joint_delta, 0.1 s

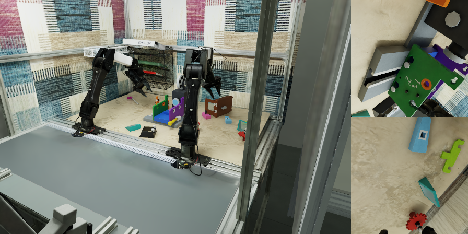R joints 13 106 104 -80 24 -27, 378 -289 185, 19 -36 -91, 58 -71 40, 35. L joints -1 120 100 -75 52 -21, 390 169 130, -7 -78 -62, 43 -58 69, 40. Camera -864 -705 576, 82 44 -37, 47 -88 0

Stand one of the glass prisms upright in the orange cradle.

R434552535465465355501 L509510509522514594501
